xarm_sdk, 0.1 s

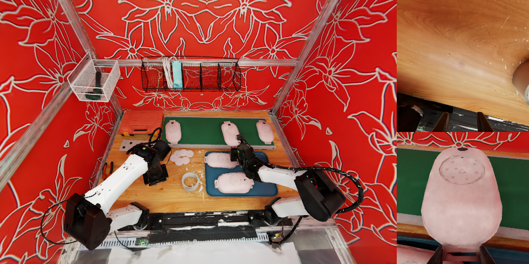R 344 -180 101, 87 6 -49, 9 -100 2, 37. L 149 222 118, 0 -1 -100, 34 -94 0, 31. Camera -150 61 856, 63 -4 -78, -3 -100 2
right.set_servo_cartesian([344.4, -179.6, 100.6, 177.2, -60.4, 7.5])
right.set_gripper_position(347)
left.set_servo_cartesian([148.7, 222.4, 118.4, 179.7, 0.4, 19.9])
left.set_gripper_position(291)

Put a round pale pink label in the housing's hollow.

right.set_servo_cartesian([373.3, -213.1, 108.8, 178.2, -64.4, 4.7])
right.set_gripper_position(226)
left.set_servo_cartesian([148.7, 222.4, 118.4, 179.7, 0.3, 20.0])
left.set_gripper_position(281)
